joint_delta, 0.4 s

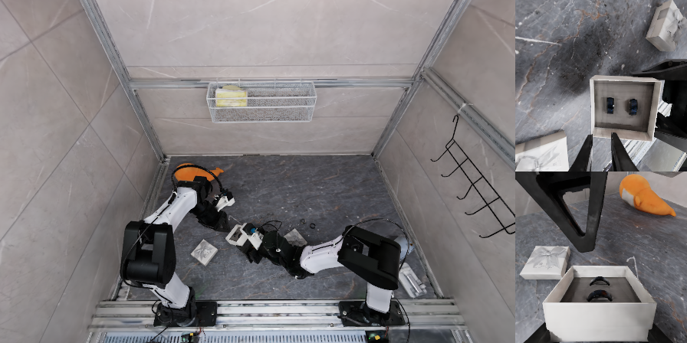R joints 64 108 42 40 8 4, 230 116 84, 52 74 -42, 82 -57 1, 68. L joints -7 93 65 -66 31 25, 259 188 117, -12 -51 -85, -47 -73 50, 18. Camera -122 67 901, 64 0 -76, 0 -100 0

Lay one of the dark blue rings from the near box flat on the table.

R500500500500500500497 L489522500515535487499
